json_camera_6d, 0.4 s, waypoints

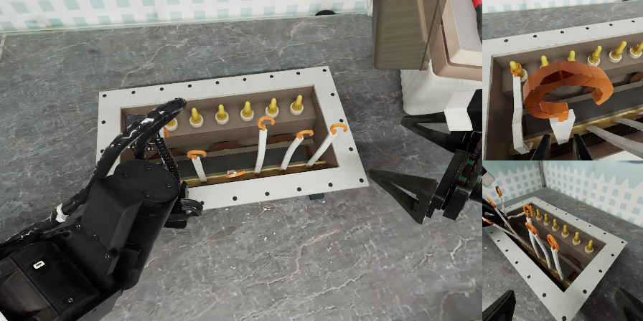R 201 -15 403, -76 -36 55, 60 -72 36, 93. L -114 16 471, 6 -45 89, 100 8 -3, 21. Camera 565, 1 -42 -91
{"right": {"position": [0.201, -0.015, 0.403], "rotation": [-0.264, -0.596, -0.759, 0.599, -0.718, 0.355], "gripper": 0.093}, "left": {"position": [-0.114, 0.016, 0.471], "rotation": [0.054, -0.888, -0.457, 0.997, 0.076, -0.030], "gripper": 0.021}}

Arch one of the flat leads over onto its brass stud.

{"right": {"position": [0.201, -0.015, 0.403], "rotation": [-0.263, -0.596, -0.758, 0.598, -0.718, 0.356], "gripper": 0.093}, "left": {"position": [-0.113, -0.003, 0.456], "rotation": [0.001, -0.599, -0.801, 0.997, 0.059, -0.042], "gripper": 0.022}}
